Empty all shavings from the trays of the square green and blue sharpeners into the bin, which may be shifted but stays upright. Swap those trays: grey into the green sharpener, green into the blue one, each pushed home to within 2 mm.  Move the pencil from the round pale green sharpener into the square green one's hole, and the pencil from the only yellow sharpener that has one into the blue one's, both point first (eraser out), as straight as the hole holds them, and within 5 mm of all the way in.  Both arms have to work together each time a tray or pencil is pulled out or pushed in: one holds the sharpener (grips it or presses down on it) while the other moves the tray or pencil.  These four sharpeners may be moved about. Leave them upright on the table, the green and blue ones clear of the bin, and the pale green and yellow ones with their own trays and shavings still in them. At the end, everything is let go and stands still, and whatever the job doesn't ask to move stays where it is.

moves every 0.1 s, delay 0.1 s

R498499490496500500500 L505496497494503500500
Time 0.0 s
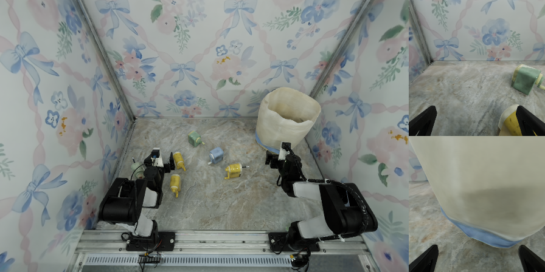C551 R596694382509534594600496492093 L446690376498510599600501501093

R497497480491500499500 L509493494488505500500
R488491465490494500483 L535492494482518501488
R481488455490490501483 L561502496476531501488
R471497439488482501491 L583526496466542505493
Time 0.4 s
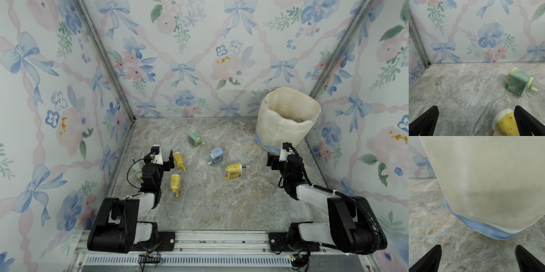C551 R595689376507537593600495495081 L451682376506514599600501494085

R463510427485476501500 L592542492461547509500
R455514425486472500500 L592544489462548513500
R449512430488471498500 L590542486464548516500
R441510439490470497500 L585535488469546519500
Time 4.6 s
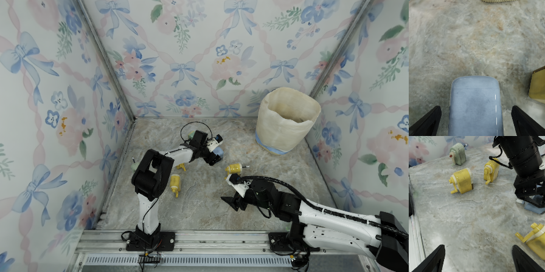C551 R523682325427552545552499586077 L516706386561569538553499415081

L498504499
L499502500
hold
hold
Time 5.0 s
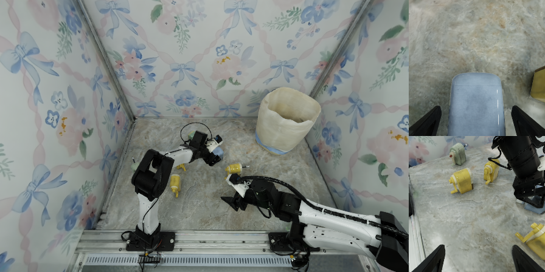C551 R523682325427552545552499586077 L516707386560570538554499416081

L500501500500500500460
L500501500500500500460
L500501500500500500478
L500501500500500500487
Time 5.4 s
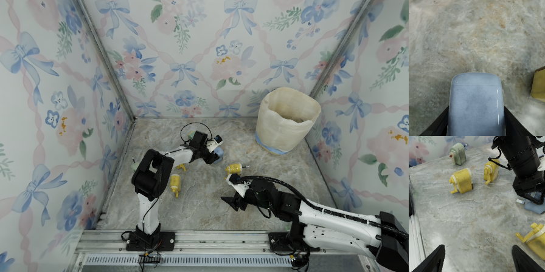C551 R523682325427552545552499586077 L516707386560570538554499416054

L498487497499500501487
L497472494499500501487
L496454492500501500490
L496436491502502499490
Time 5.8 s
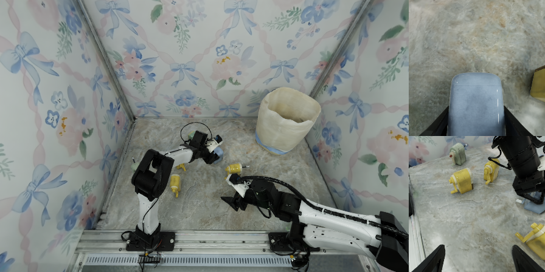C551 R523682325427552545552499586077 L515706385560571537554498416054

L498435485505509497490
L499440480507516495490
L494459460505527496490
L488474445503536497490
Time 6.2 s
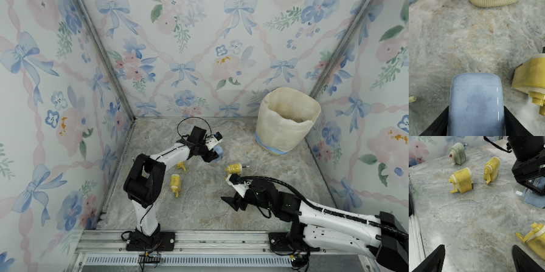C551 R523683325427552545552499586077 L514694379563571531546498411054

L479483428502544498490
L474485416501550497490
L474488413501553497490
L474491413501554495490
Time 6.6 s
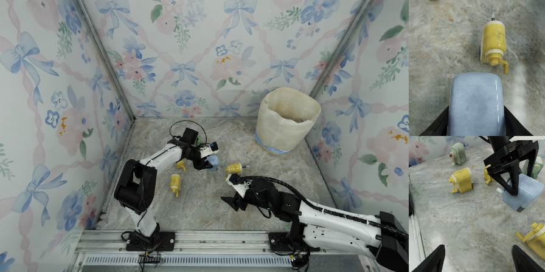C551 R523683325427552545552499586077 L507694363568573508514498401054

L478496422500549495490
L480498430500543494490
L486500446500534493490
L490503458499527493490
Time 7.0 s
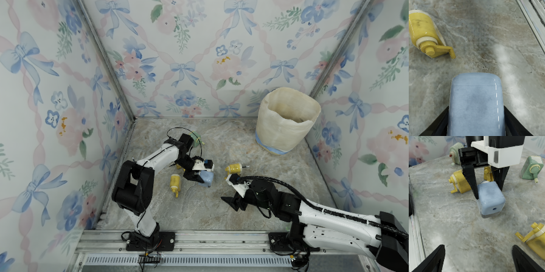C551 R523683325427552545552499586077 L500697345563575479469500405054

R493501503503500504500 L495506471498517494490
R486501506505500508500 L498509481497510494490
R479518508506499510500 L500509485496505495490
R474530510506499510500 L502508490496503495490
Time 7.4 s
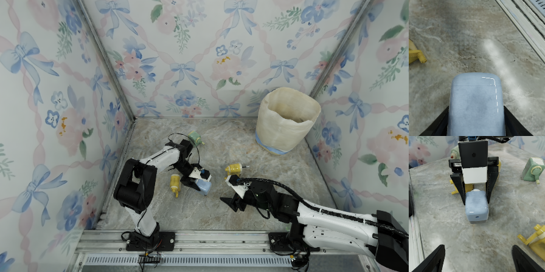C551 R522685325425549545551499586077 L497702338559574470454501411054

R476544508504498507500 L502506492497502495490
R477544507503498506500 L503504492497501495490
R483535505502499503500 L502503491496501495490
R488529502501499501500 L502504491495501496490
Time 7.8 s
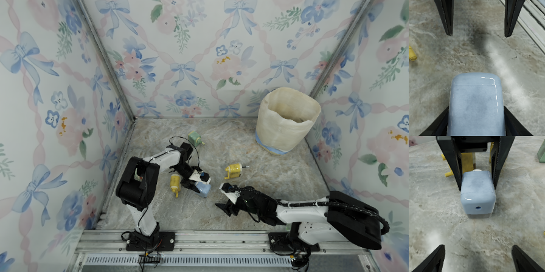C551 R518707325427554543550499587077 L497706338560574469453501412054

R491510502502499503500 L501503491496501497490
R494500503502500503500 L502503491496502497490
R496495503502500503500 L501503490496502498490
R497496503 L501503490496502498490
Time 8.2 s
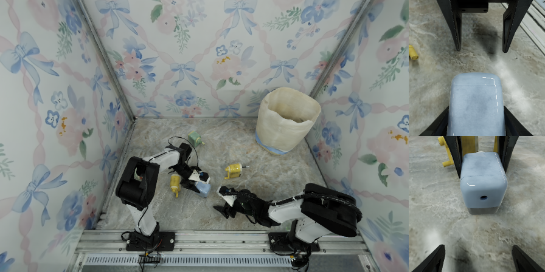C551 R516712325426553542549499587077 L497707338562572469454501411054

R498498503 L501503491497502498490
R498499502 L501503491497502499490
R499500502 L501503491497503499490
R499501501 L500502491497502499490
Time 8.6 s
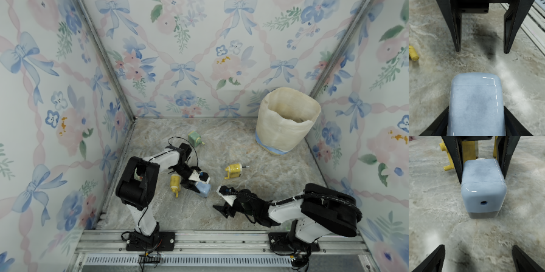C551 R516711326426552542549499587077 L497707338563571469454501411054

R500502501 L500502492497502500490
R500502501 L500502492497502500490
L499502493497502501490
L499502493497501501490
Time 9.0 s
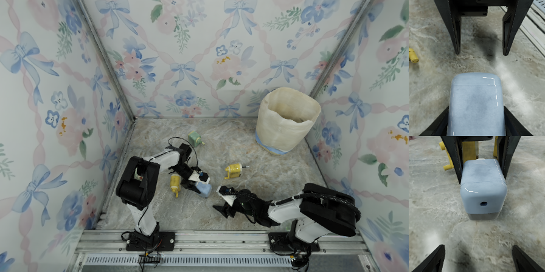C551 R516712326426552542549499587077 L498707337564570468453502411054

L498502494498501502490
L498502494498501502490
L498502494497501502490
L498502494497501502490
L498502494497501502490
L498502494497501502490
L498502494497501502490
L498502494497501502490
L498502494497501502490
R491500507 L499501497497501502490
R483501513500499501500 L500501501497501502490
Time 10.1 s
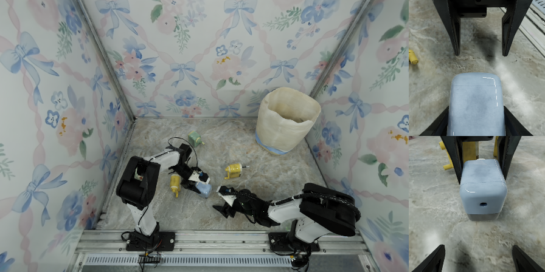C551 R515712326426552542548498587077 L498707337564570468453502412054

R477504518 L500501500497501502490
R476506520 L499500500
R479508515
R482510512
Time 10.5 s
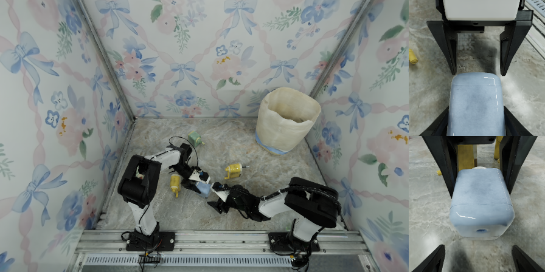C551 R508714331426553541548499588077 L498707338563569466453500412054

R490506506
R495502504
R499497502
R499497502
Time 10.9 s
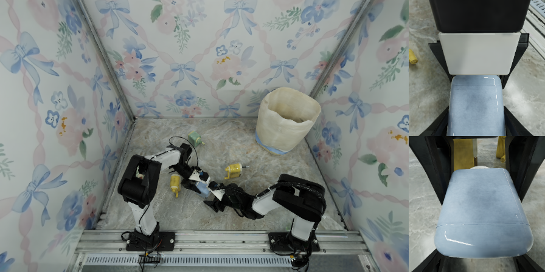C551 R505717333425553541548499588077 L498707338563569466453500412054

R500498501
hold
hold
hold
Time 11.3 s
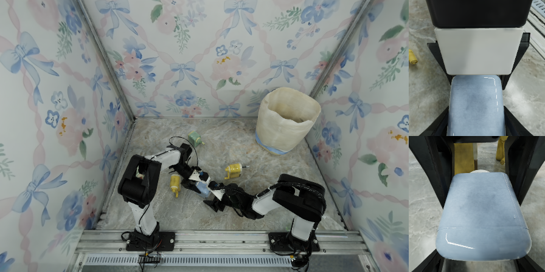C551 R505716333425552541548499588077 L498707338563569466453500412054

R502500501
R504500501
R504500501
R503501500
R503501498
R502501498
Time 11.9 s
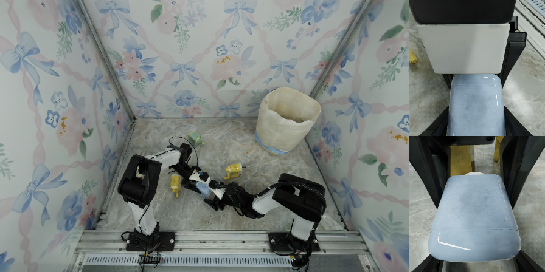C551 R505716334425551541548499588077 L498707338563569466452500412054

R503501498
R503501498
R503501498
R503501498
R502501498
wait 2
R500498500
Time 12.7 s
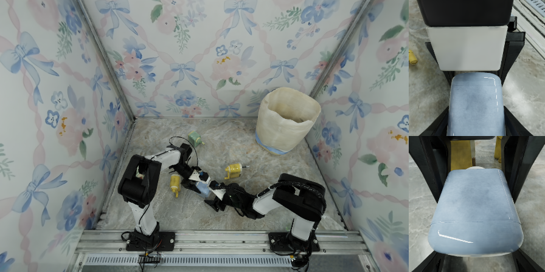C551 R506717334425552541548499588077 L498707338563569466452500412054

R500498500
R499498500
R499498500
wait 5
R500500501500500500462
R500500501500500500462
R499500501500500500480
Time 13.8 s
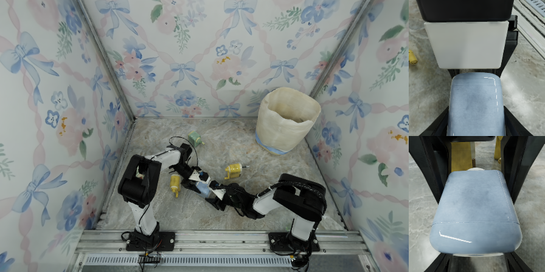C551 R506717334425552541548499588056 L498707338563569466452500412054

R499500500499500500486
R509499495500500500486
R520498490500500500486
R531498484
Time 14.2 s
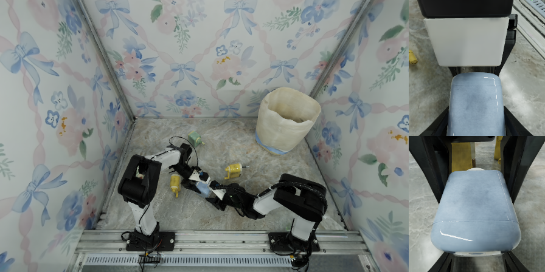C551 R507717333425552541548499588053 L498707338563569466452500412054

R534499482
R532501483500500500490
R530504484499499499490
R529505484497499495490
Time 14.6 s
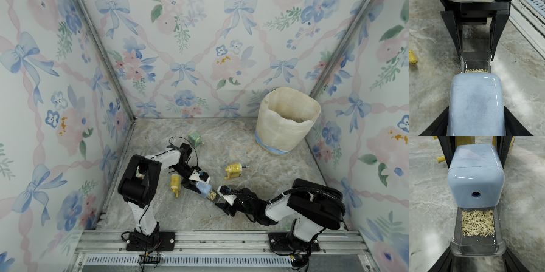C551 R518717327426553541548499588053 L498707338563569466452500412054

R530505483495499492490
R526489485495497492490 L499500499500500502528
R526479487495495491490 L499500499500500502528
R531466505499495495490 L499483502506499499520
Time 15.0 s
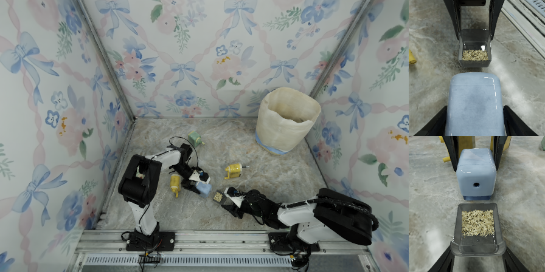C551 R525710324425552541548499588053 L498708337563570465452499412070

R534460520503496498490 L500462507513498495500
R539459533506497498490 L501445509520498492500
R539458533508496498490 L502434509524497490500
R538455534509496499490 L501444513520492492500
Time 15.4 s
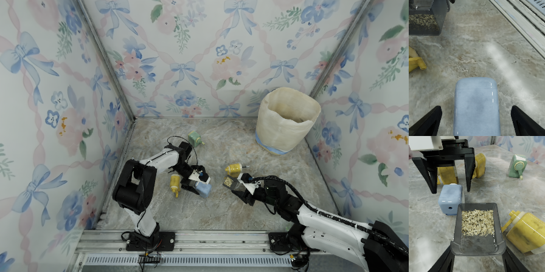C551 R537691336425543551553492585053 L498700338565571473451511413080

R537451535511496500490 L501457518515487494500
R536449536512497500490 L501472530508476496500
R536447538512497500490 L500480541503466496500
R536448540511498499490 L498482552501455495500
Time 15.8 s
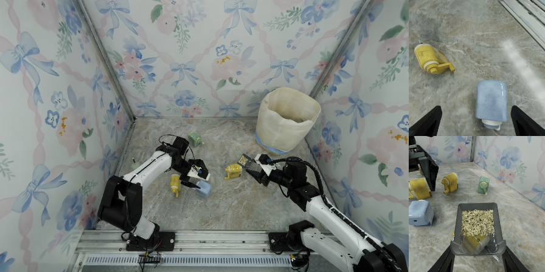C551 R553672352429533562559480578053 L499690341570571490462525411080

R538449542511499499490 L496479561500446494500
R539450542511500499490 L492479566499439493500
R540451542510501499490 L491478569499435492500
R540450544510502499490 L489481568499433491500
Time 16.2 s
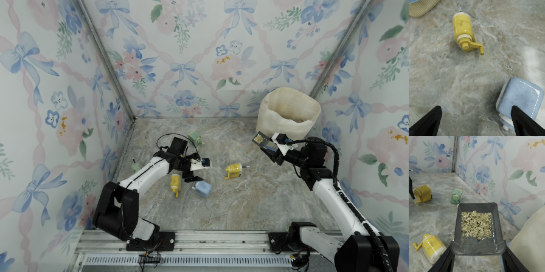C551 R569653369434523572564467570053 L497691354566573519506520402080

R541450545511503499490 L489482566500433490500
R542450546511504498490 L488485565501433490500
R543450548511504498490 L485489564501432491500
R544447549514505496490 L485486564503432491500
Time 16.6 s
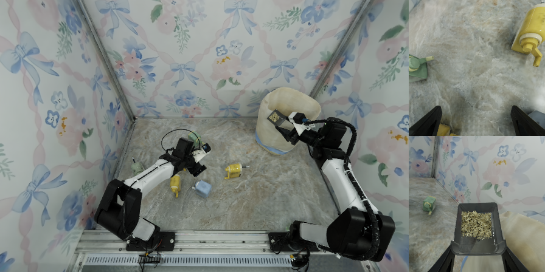C551 R584635384440514579568457559053 L495695367545576548559515421080

R544446549515505495490 L485475566507432490500
R545451548524505483490 L485469564511432490500
R546455548531505472490 L482472558510433492500
R542472541539505457490 L480477550509434494500
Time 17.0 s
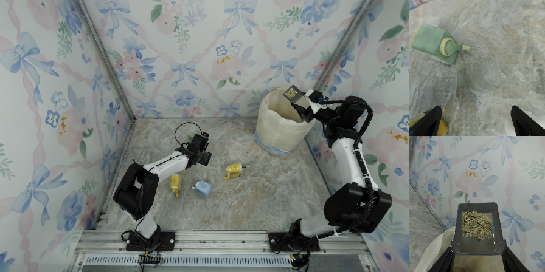C551 R600616400447502585567439543053 L495696382512577563593513467080

R538485535544506446490 L478481544508435496500
R532498528545507439490 L478480540509438497500
R529502525547508436490 L479479537509442498500
R527504523544509439490 L487478536512454496500
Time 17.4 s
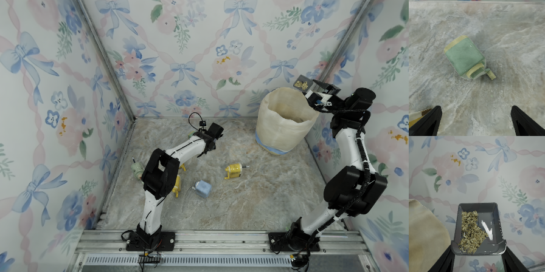C551 R611611410451491587527404506053 L496695398477575562597511523080

R527506522541510442490 L494477534513464494500
R523506519530508456490 L491479519511476496500
R519508516521506469490 L488481509508485498500
R512506511511504482490 L484483499506490501500
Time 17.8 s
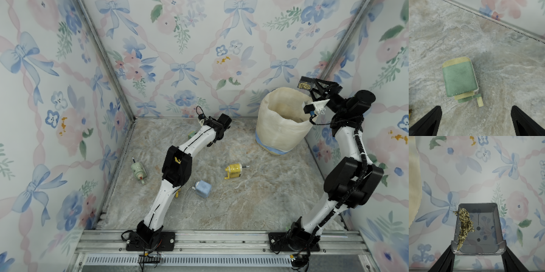C551 R618612416451485586476408470053 L498694409463573558586503551080

R507505508506502490490 L487482502506493501500
R505505507502501495490 L490481505507494500500
R505506507 L491481506507494500500
R506508508 L493481506507496499500
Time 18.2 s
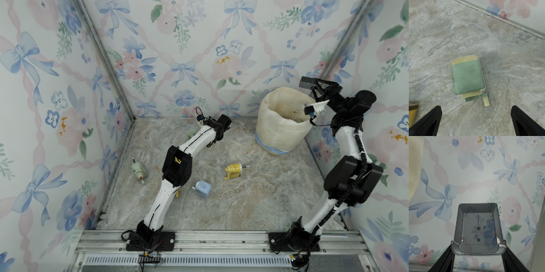C551 R619611416451484585465414463053 L496694408459572556583505555080

R506509508 L496484505506497499500
R506509507 L497490503504498499500
R504508505 L498491502503499499500
R502504503 L499492502
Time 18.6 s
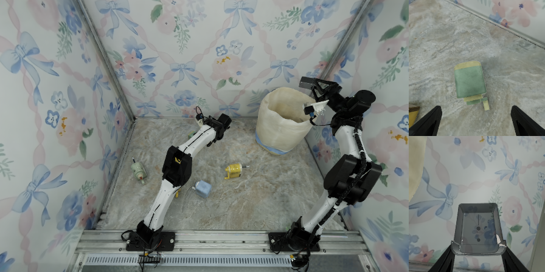C551 R621613418451484586464414464053 L495692409457570557582503557080

L500492502
L500493501
L500494501
R500502500 L500495501
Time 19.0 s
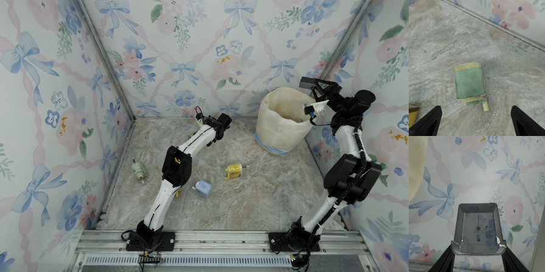C551 R621613418451484586464414464053 L495691409457569558582502558080

L500497501
hold
hold
hold
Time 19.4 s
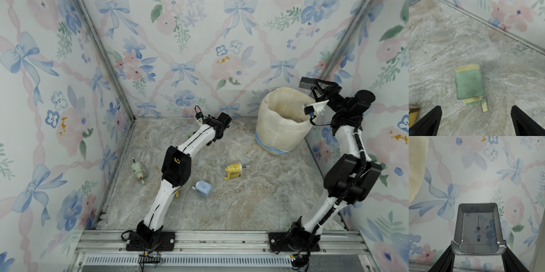C551 R621613418451485586464414464053 L495690409458569559582501558080

hold
L500502499
L500503499
L500503499
L500502499
L500502499
R497503497491498513490 L500502499
R493505494481496526490 L500503499
R487505487469493543490 L500503499
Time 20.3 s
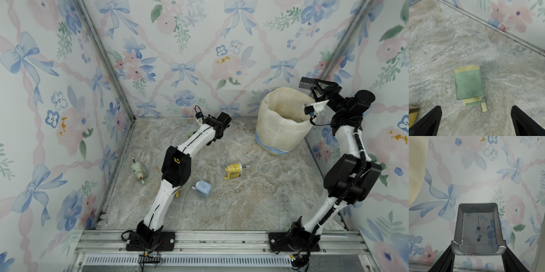C551 R621615418451486586472409470053 L495689409458569559582501558080

R480500479461492554490 L500502499
R474490470458492560490 L500502499
R470484467456493563490 L500502499
R469489467454495564490 L500502499
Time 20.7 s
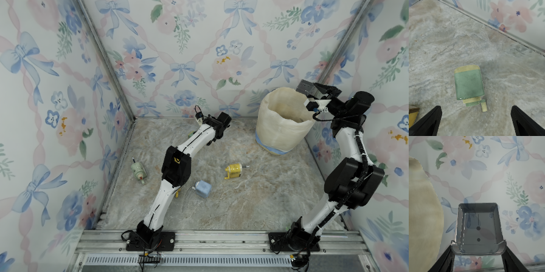C551 R618617414452494587518402503053 L495689409458569559582501558080

R470499469450496565490
R467513463448500556490
R463520457447502545490
R454517444451505531490
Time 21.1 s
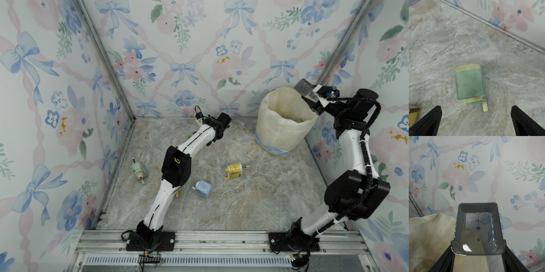C551 R609615404450505586565436541053 L495690409457569559582501558080

R447509434456506521490
R449512438467505512490
R454520445477505508490
R470546463485505505490
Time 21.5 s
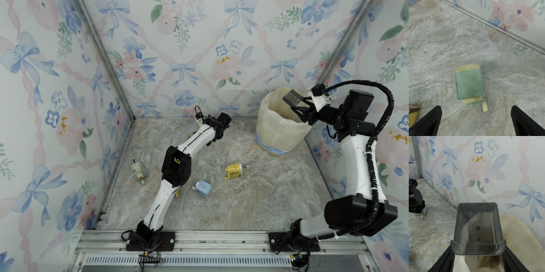C551 R590618385449529581577472558053 L495690409457569559582501558080

R481567479490504504490
R490577490493504503490
R492572495498504502490
R490562495502503501490 L495500499500498499500
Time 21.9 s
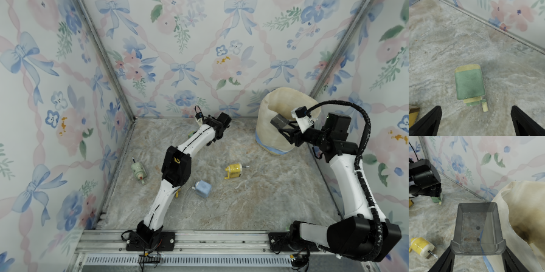C551 R585644377450541576580486559053 L495690409457569559582501558080

R489555495505503500490 L489499499500495499500
R489552497507503500490 L489507504501495498500
R489553499507503500490 L490515510502496498500
R490553500507503501490 L491524512502497498500
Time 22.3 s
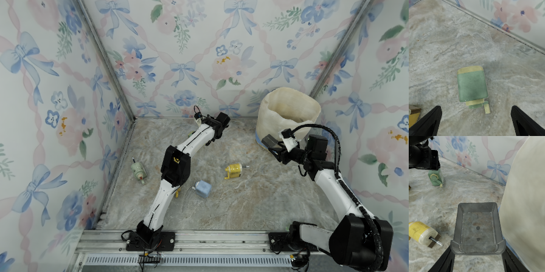C551 R581672373452547574581493558053 L493691410456569558581501559080

R490552502508503501490 L493529513502498498500
R490556502506503502490 L493531513
R489559501504502502490 L494532513
R491545501504502502490 L493532511500500500500
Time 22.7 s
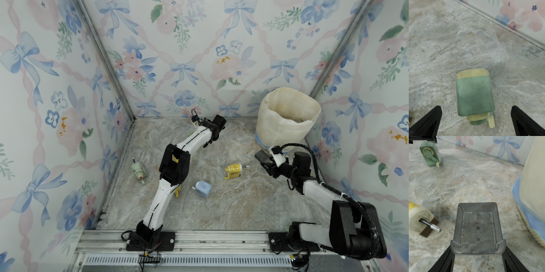C551 R578698368453552571583497556053 L490698412456569557579500561080

R492532503504501501490 L493532509498500501500
R494513507507501501490 L496525507
R494506509508500501490 L498524504497501501500
R495505506506500501490 L500524501497501502500
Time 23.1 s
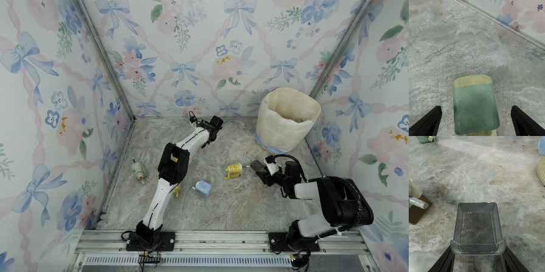C551 R576714366453555569583501555053 L488701415456569558579498562080

R495508504503500501490 L500525499496501502500
R496503503503499500490 L499522499496500502500
R497501501 L500521500496500502500
R497500499 L500519499497500502500
